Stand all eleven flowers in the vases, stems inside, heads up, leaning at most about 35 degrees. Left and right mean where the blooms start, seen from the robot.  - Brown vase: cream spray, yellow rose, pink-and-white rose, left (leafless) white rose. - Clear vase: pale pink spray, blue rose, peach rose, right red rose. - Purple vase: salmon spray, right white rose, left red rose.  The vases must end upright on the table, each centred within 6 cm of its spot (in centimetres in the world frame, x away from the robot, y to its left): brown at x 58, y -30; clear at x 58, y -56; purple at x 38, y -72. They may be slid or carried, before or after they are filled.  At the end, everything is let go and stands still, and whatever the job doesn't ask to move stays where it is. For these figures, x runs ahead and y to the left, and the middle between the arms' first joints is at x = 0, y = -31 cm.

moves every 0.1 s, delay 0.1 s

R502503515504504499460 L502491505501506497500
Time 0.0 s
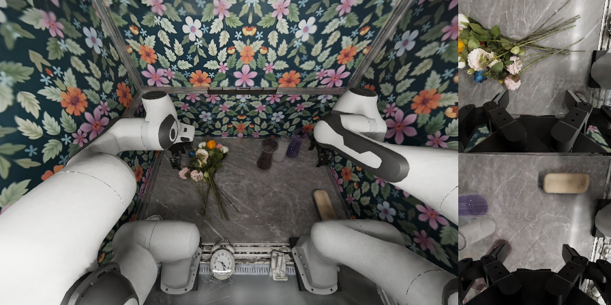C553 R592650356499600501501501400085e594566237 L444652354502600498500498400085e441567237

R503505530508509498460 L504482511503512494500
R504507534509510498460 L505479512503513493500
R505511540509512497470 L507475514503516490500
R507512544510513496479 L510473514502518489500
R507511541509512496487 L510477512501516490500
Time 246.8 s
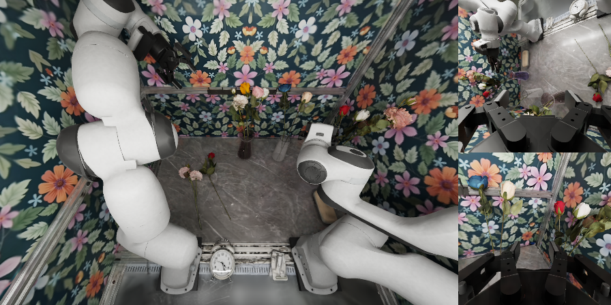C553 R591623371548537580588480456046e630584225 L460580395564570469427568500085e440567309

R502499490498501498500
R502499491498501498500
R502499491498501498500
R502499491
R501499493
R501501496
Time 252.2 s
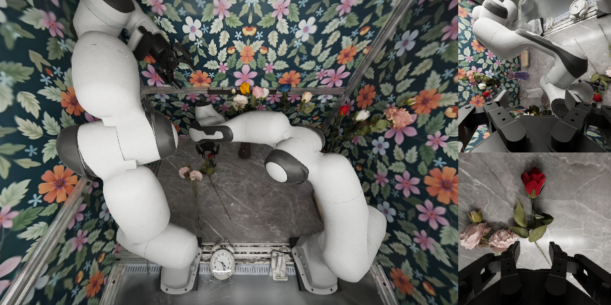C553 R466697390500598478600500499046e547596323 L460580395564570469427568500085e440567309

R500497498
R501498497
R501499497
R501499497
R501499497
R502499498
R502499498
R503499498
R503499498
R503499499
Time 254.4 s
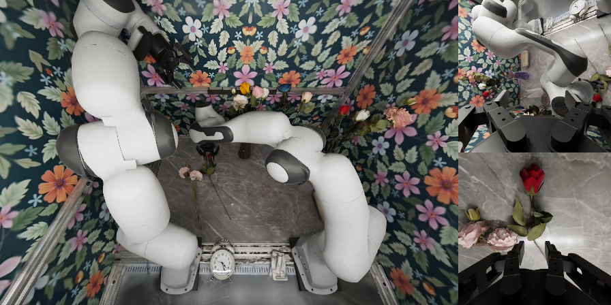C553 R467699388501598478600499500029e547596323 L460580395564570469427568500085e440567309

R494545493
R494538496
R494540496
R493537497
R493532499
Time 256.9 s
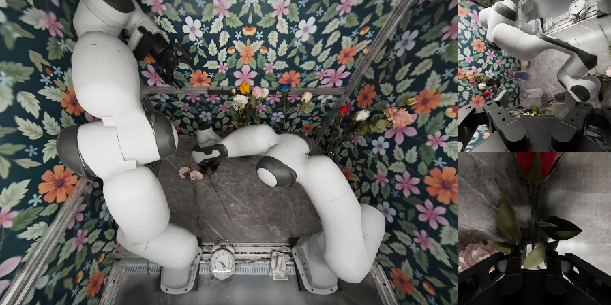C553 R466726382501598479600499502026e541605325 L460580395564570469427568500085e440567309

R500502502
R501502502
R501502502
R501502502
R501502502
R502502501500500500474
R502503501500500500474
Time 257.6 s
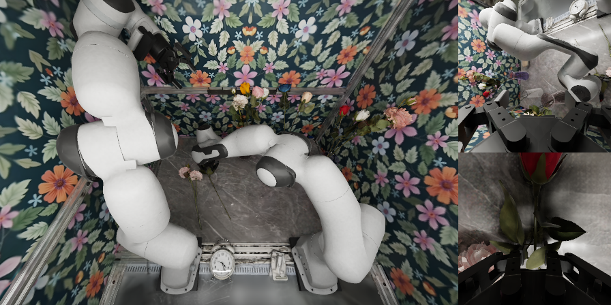C553 R465726382501598479600499502025e541606325 L460580395564570469427568500085e440567309

R502503501500500500477
R505504501500500499486
R507504500500500499494
R507503501500500499495
R507503501500500499495
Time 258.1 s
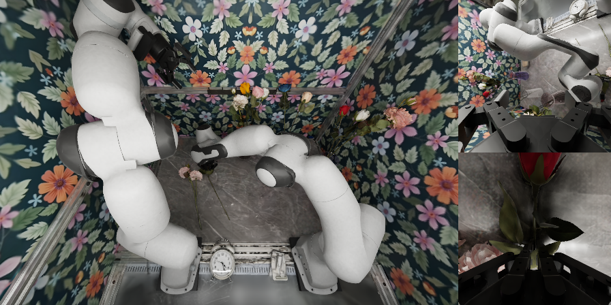C553 R464726382500598479600500503005e541606325 L460580395564570469427568500085e440567309

R507503501
R507490501503500500495
R507478501506500501495
R509465502509501502495
R513453499511501502495
R527441497513504501495
R540433495515506499495
R556427494517509498495
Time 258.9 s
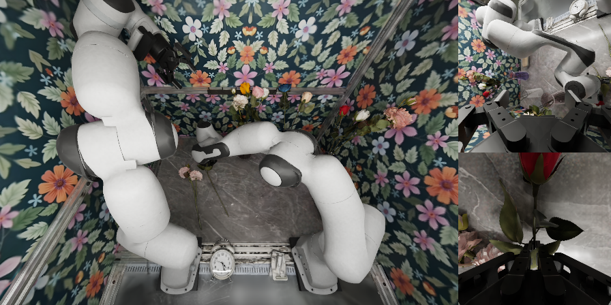C553 R463718387496599490600504503005e544599322 L460580395564570469427568500085e440567309

R551443490513508498495
R557443488513509498495
R562442489514510499495
R552455488511509499495
R557449487512510500495
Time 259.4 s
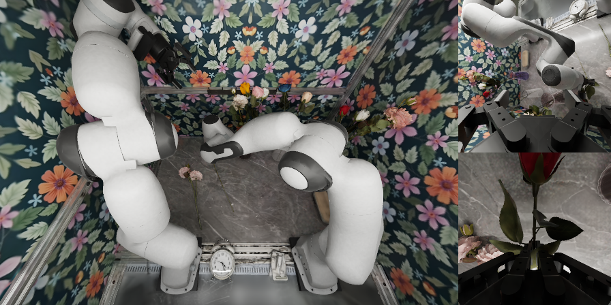C553 R476699390497600509600503496005e552581311 L460580395564570469427568500085e440567309

R560443488514511500495
R567436490516512500495
R554449486511509501495
R556447485511509502495
R558446486513510503495
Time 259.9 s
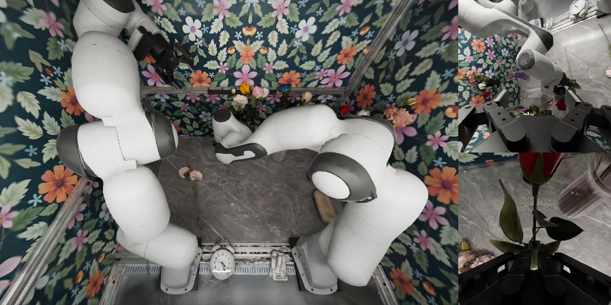C553 R491681393501596526599503487005e565569300 L460580395564570469427568500085e440567309

R564441488516512503495
R552455485511509503495
R553453483511509504495
R556451484512510503495
R563445488514512503495
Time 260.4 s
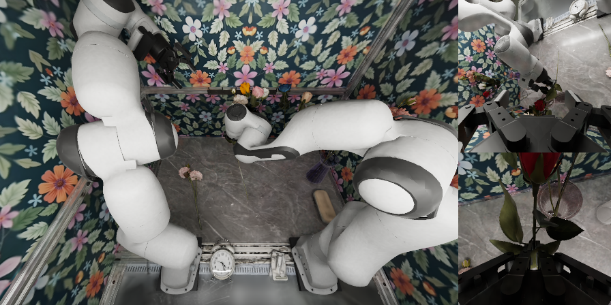C553 R507663395504590544598506479005e579561290 L460580395564570469427568500085e440567309

R570441491516513503495
R558457488511510502495
R560457489511511502495
R561457491513512501495
R566451495516513501495
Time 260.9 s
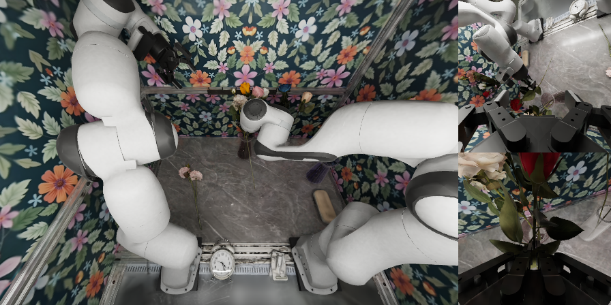C553 R523643399507580560595513472005e594558279 L460580395564570469427568500085e440567309

R570447497518514501495
R572445498519514502495
R556462492513511502495
R539481486507508502495
R523496482502506501495
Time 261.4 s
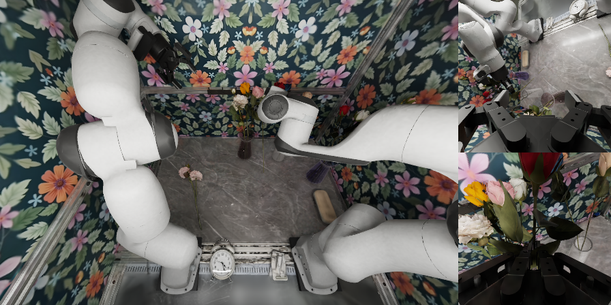C553 R541624405514565574591520465005e603558269 L460580395564570469427568500085e440567309

R515504481501505501495
R513506483500504501495
R514505484500504501495
R514503487500503501495
R511500490
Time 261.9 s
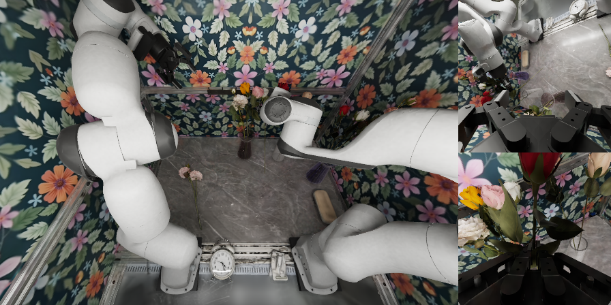C553 R544624402516565574590521462005e605559266 L460580395564570469427568500085e440567309

R507498493
R503498497
hold
R498500502
R498501503
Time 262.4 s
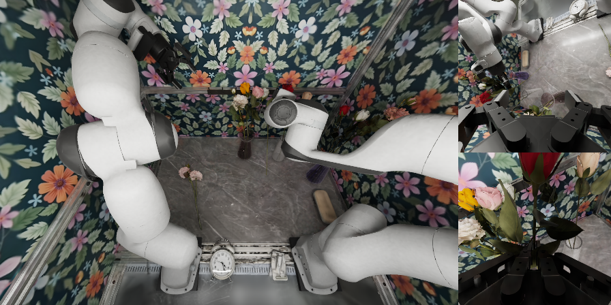C553 R547624399517564575589522461005e608560263 L460580395564570469427568500085e440567309

R498501503
R498501503
R498501503
R498501503
R498501503
R498500503
R498499503
R498498503
R498498502
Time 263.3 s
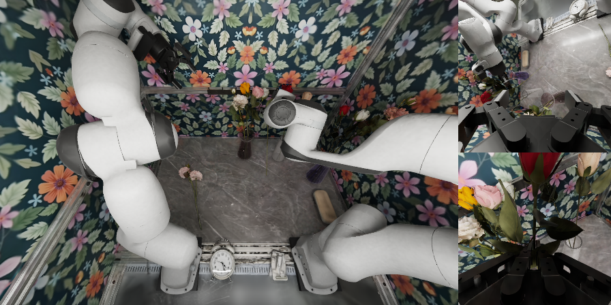C553 R546624399517565574589522461005e608559263 L460580395564570469427568500085e440567309

R499499501
hold
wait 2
R516483505506503500495
R531466510512506499495
R546451513518509499495
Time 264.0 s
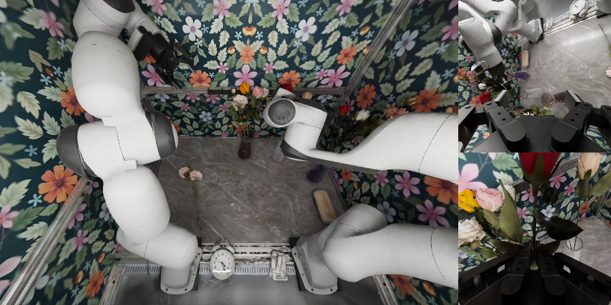C553 R547622401518563576589522461005e608560263 L460580395564570469427568500085e440567309

R554443512520511500495
R557441509521511500495
R556441508521511501495
R554444508521510501495
R553446508520510500495
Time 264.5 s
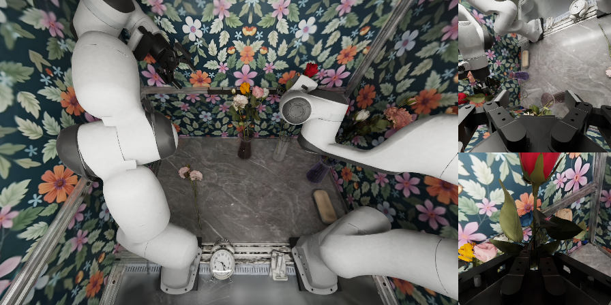C553 R566602408529542586584531457005e609561256 L460580395564570469427568500085e440567309

R545462511516509500495
R537476514513507501495
R526499517508504501495
R518517521504502501495
R510535519
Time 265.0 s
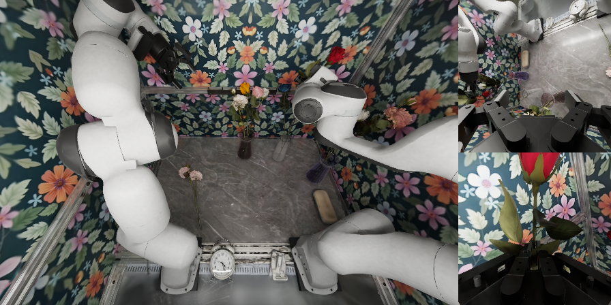C553 R582590413538525589581538455005e608561254 L460580395564570469427568500085e440567309

R504546516
R501537510
R500541504499498502495
R500543500499498503495
R501542497499498503495
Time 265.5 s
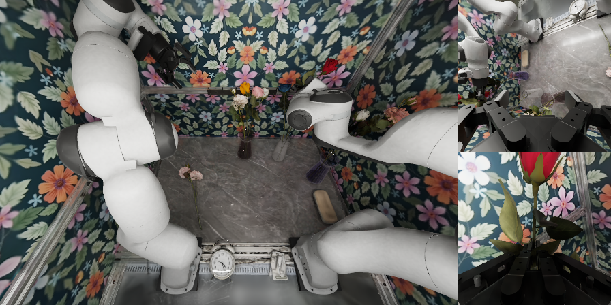C553 R583602418540523589580538454005e605559261 L460580395564570469427568500085e440567309

R502547497497498503495
R502550497497498502495
R502548498497499502495
R502551500496499502495
R502552503494499502495
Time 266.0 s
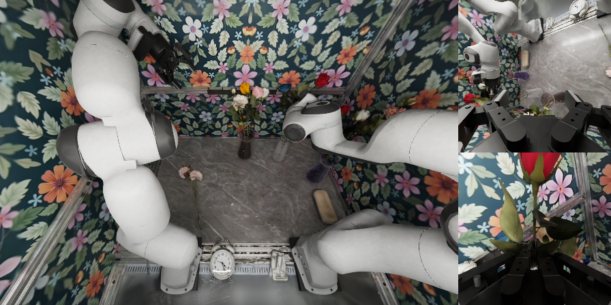C553 R583618419539525589580538454005e602559266 L460580395564570469427568500085e440567309

R503547504494499502495
R503548506493499502495
R502549507492499502495
R501539506494499502495
R500536507494499502495
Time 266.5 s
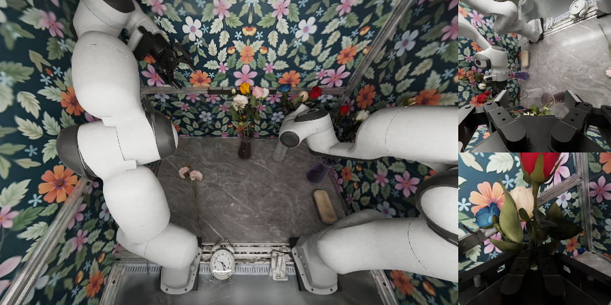C553 R584635420539531586580535451005e599558274 L460580395564570469427568500085e440567309

R499533509494498502495
R499523508495498502517
R499515506497498502517
R499508505498498502516
R499504503499498503507
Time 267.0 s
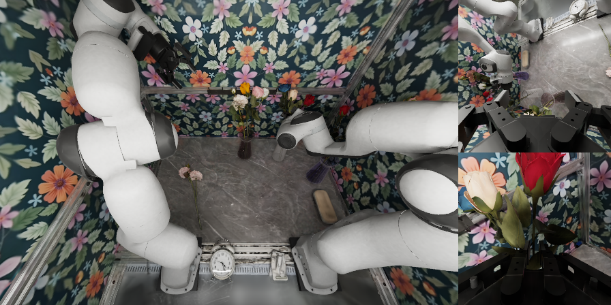C553 R584643422540535585580532449018e596558280 L460580395564570469427568500085e440567309

R499503501499499503500
R500503500499499503500
R494497487
R488491474
R485487465
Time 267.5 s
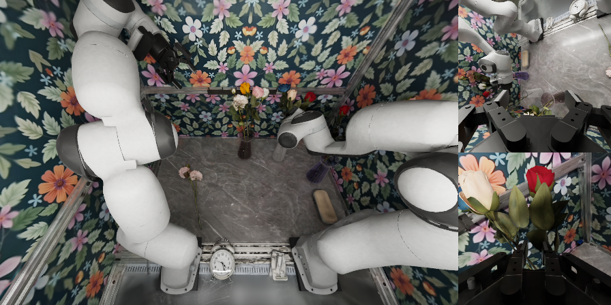C553 R583644423538536585580533450022e596558280 L460580395564570469427568500085e440567309

R482482454499497500524
R483478447499496499524
R486478447499495498521
R486477446499492498513
R486478447499489498500
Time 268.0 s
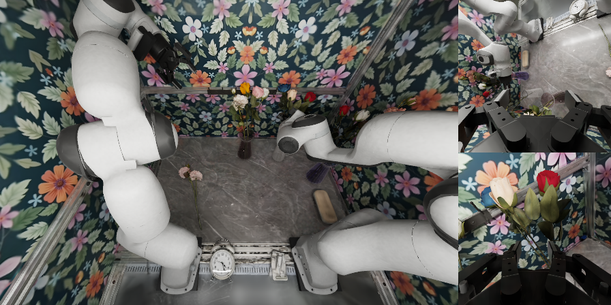C553 R575638412532537587583535455044e601558269 L460580395564570469427568500085e440567309

R486480450499488499500
R492485459499491499500
R493488464500492498500
R494491468499492498500
R493492471499493498500
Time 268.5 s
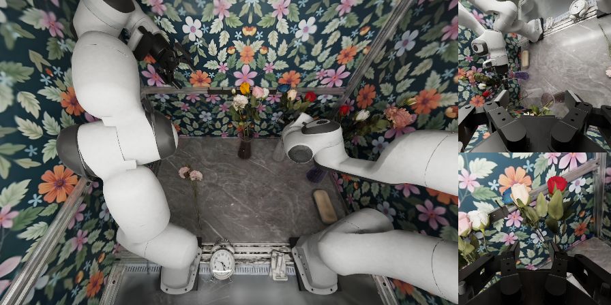C553 R570632401520537591587535466046e608561255 L460580395564570469427568500085e440567309

R494493474499493498500
R496494477500494498500
R497495478500495498500
R498496480500496498500
R499496481499496498500
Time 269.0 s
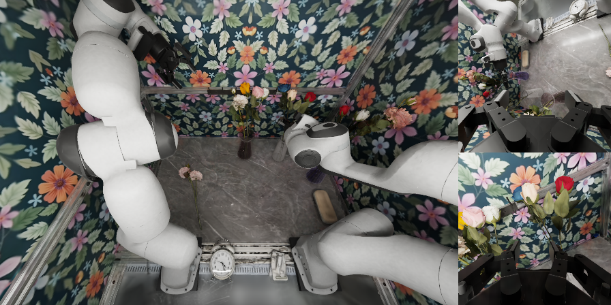C553 R566629396513537592590535473046e612563249 L460580395564570469427568500085e440567309

R499496481499496498500
R500497483499497499500
R502499485
R503501487
R503503489
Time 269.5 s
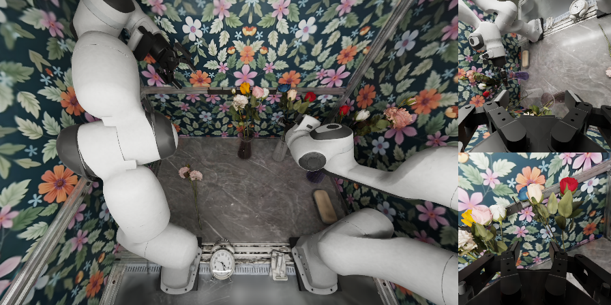C553 R565627393509536593591534477046e613565246 L460580395564570469427568500085e440567309

R503503490
R503502491
R503501493
R502500496
hold
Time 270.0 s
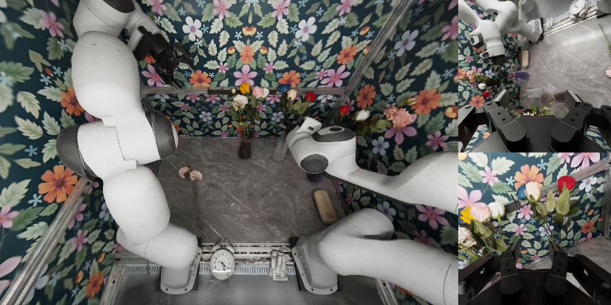C553 R566628391509538592591533477046e615566244 L460580395564570469427568500085e440567309

hold
R499500502
R499500502
R499500502
R500500503
R500500503
R500500503
R500500503
R500500503
R500500503
R500500503
R499499502
R499499502
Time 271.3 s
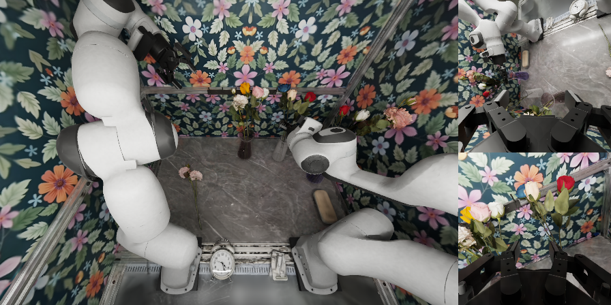C553 R566628390509538592591533477046e615566243 L460580395564570469427568500085e440567309

hold
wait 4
R500499500e500500500
R498498504500500499500e498498504
R496496509499501498500e496495509
R493494515498502497500e492492517
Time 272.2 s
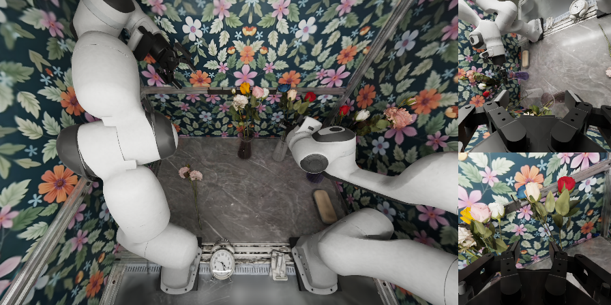C553 R566627391510537592591533477046e615566244 L460580395564570469427568500085e440567309

R489493521496503496500e487488525
R483493527494504495500e482486533
R477494532492504494500e477484540
R471496535490504493500e471483546
R464501537488504492500e466484552
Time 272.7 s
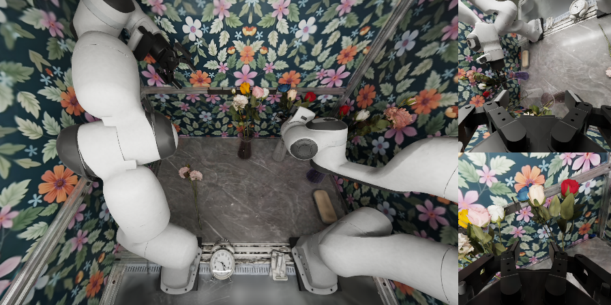C553 R562624398516542589591528470046e611562252 L460580395564570469427568500085e440567309

R458506537486503491500e461486556
R450512536484502491500e456489559
R442519534482501491500e451493561
R435526529480500492500e447497562
R428534524478498492500e443503562
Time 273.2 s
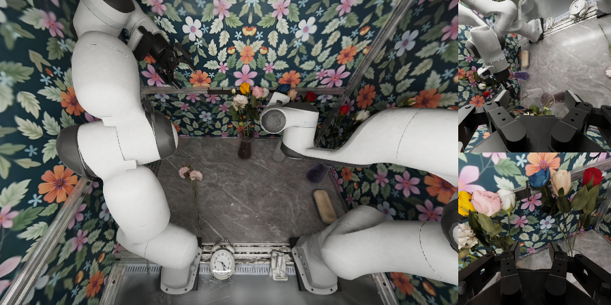C553 R546628408524558578592513463046e599558270 L460580395564570469427568500085e440567309

R421542516475496492500e440508561
R415549508473494493500e438514560
R410555498471492495500e437520557
R407560489470490496500e437526554
R406563479469488497500e436531549
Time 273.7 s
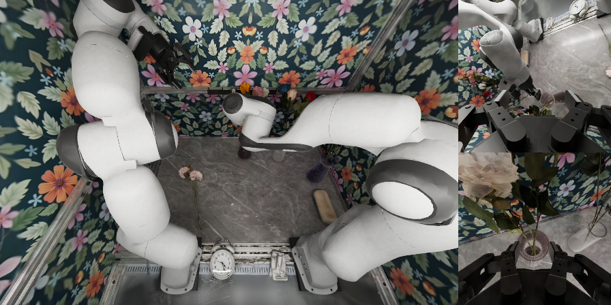C553 R516646407524580556594494468046e580561289 L460580395564570469427568500085e440567309

R406564471469487498500e437536544
R407564463468486500500e439540539
R409562456468485501500e442542535
R413559451469484503500e446544530
R419554448471484504500e450545526
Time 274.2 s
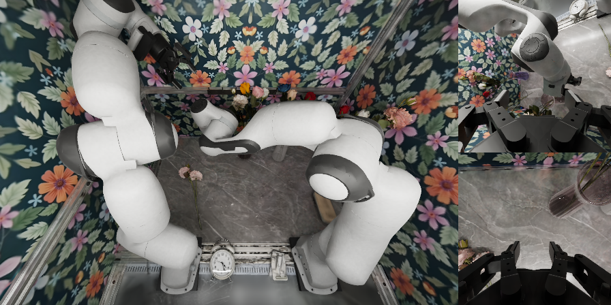C553 R481671388517596521598485489046e559573303 L460580395564570469427568500085e440567309

R425548448472484506500e456544522
R433541450474485506500e461543518
R441534454477487507500e466540515
R450528461480489507500e472536513
R459521469483491507500e478531511
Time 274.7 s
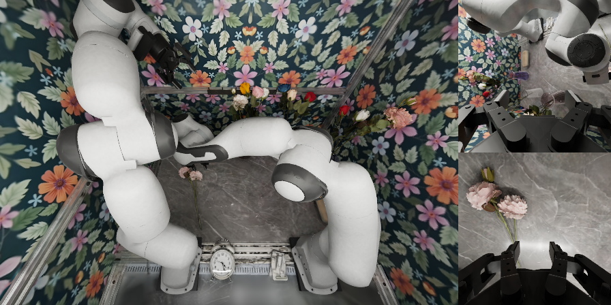C553 R455690363510599488599491513046e544586308 L460580395564570469427568500085e440567309

R469514479487493506500e484525510
R479507491492496504500e489519508
R487501502496498503500e495512507
R493498508498499502500
R496496510
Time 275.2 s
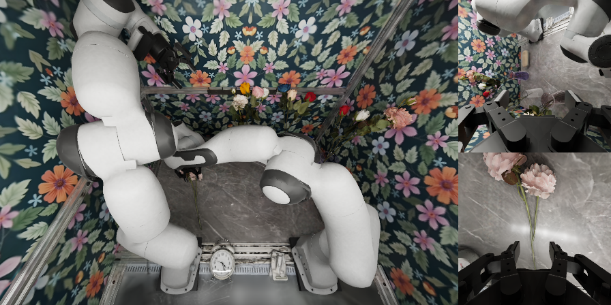C553 R446696353508597476598497521046e538593309 L460580395564570469427568500085e440567309

R497496510
R498497510
R498497510
R499498509
R500499507
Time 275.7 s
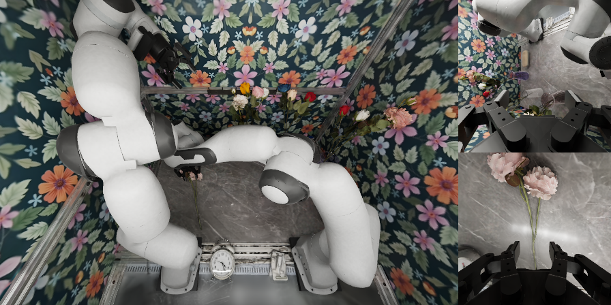C553 R445695354507597476598498522046e537594310 L460580395564570469427568500085e440567309

R500499503
hold
R499500498
R499500497
hold
